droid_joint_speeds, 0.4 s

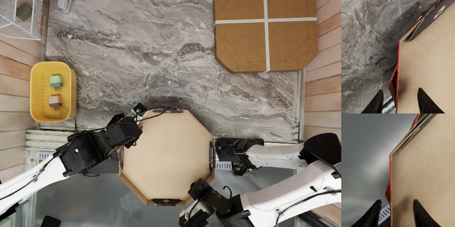R joints 123 70 54 -59 1 -10, -131 -104 117, -13 19 -97, 73 68 4, 49. L joints -62 56 44 -57 -6 -17, 117 121 119, 26 -28 -93, -70 -72 2, 48. Camera 139 -13 739, 2 0 -100, -3 -100 0

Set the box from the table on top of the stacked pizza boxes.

[-0.01, -0.01, 0.03, -0.03, 0.01, -0.01, 0.46, 0.01, 0.00, 0.05, -0.04, 0.02, 0.02, 0.47]
